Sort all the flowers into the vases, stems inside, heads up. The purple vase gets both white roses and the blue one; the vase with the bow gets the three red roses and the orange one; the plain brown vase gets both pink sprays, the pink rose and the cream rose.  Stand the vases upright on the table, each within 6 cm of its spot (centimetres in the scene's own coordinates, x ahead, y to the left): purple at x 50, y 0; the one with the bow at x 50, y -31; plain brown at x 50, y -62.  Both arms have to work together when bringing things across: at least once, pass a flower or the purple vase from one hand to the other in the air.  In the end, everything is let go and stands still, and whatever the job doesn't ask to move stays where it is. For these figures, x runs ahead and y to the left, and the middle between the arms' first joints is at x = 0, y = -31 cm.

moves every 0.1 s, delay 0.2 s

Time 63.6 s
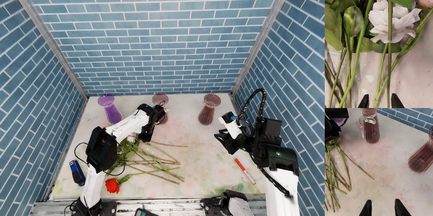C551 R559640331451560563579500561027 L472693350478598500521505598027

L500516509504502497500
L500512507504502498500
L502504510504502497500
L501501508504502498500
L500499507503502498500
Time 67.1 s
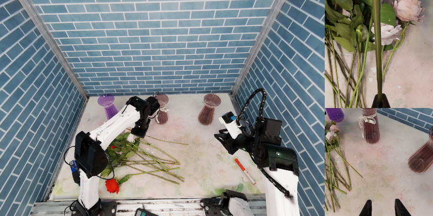C551 R559640331451560563579500561027 L468674349483598507530499595001

L500504500
L501504500
L492497504503502502500
L484489507506503504500
L474480511510505505500
L468471513514506506500
L461463516517506506500
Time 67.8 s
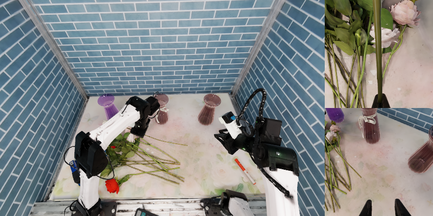C551 R559640331451560563579500561027 L467674350480598509533498594001

L470469514514504504500
L471471514514505505500
L471473515514506506500
L466470516516506507500
L473472514514504505500
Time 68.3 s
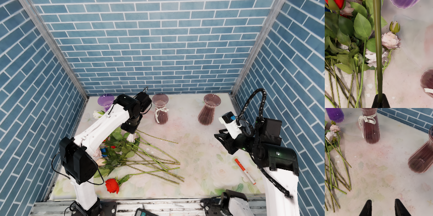C551 R559640331451560563579500561027 L456664354475594524540487591001

L473468515515505505500
L472468517516505506500
L467465519517506507500
L473470515515504506500
L474467516516504506500
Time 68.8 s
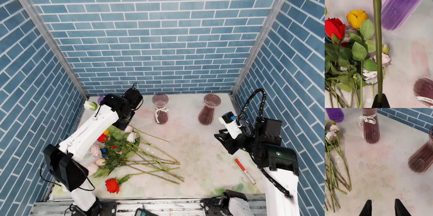C551 R559640331451560563579500561027 L445655358470588538547479586001

L474466517516505507500
L468462519517505508500
L474467516515504506500
L475464516516504506500
L476462516517505507500
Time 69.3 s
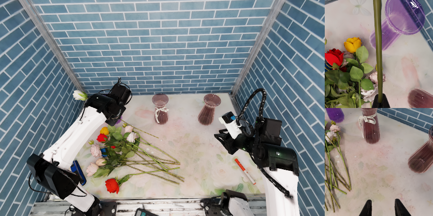C551 R559640331451560563579500561027 L435645362466579551554472580001

L471458518519505508500
L477463515517503506500
L478459517518503506500
L477457518519504507500
L472452520520504508500
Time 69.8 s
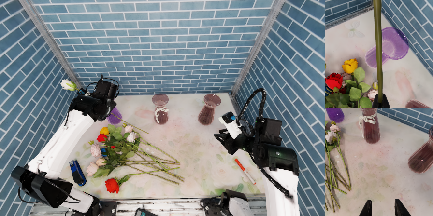C551 R559640331451560563579500561027 L426636366463569562561468573001

L478458515518503506500
L480454515519503506500
L480452516519503507500
L475447517521503508500
L481454514519503506500
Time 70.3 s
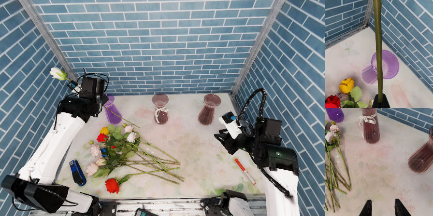C551 R559640331451560563579500561027 L418626370460558571567465566001

L482449514520504506500
L483446515521505506500
L479441516522505507500
L486447513520505505500
L487441513522506506500
